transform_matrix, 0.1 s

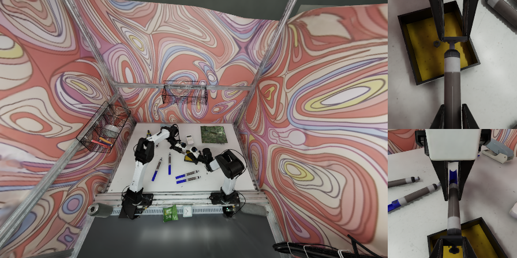R 308 -49 72, 44 83 -34, 88 -48 -4, 24. L 353 30 61, -29 -49 -82, -88 48 3, 19. Camera -135 -55 921, 66 -3 -75, -2 -100 3
right matrix: 0.197 0.876 0.440 0.308 0.278 -0.480 0.832 -0.049 0.940 -0.041 -0.338 0.072; gripper: 0.024
left matrix: -0.378 -0.878 -0.294 0.353 -0.728 0.477 -0.491 0.030 0.572 0.028 -0.820 0.061; gripper: 0.019

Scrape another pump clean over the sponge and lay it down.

right matrix: 0.273 0.855 0.441 0.300 0.318 -0.513 0.797 -0.066 0.908 -0.077 -0.412 0.055; gripper: 0.000
left matrix: -0.381 -0.897 -0.224 0.372 -0.788 0.442 -0.428 0.055 0.483 0.014 -0.876 0.065; gripper: 0.000
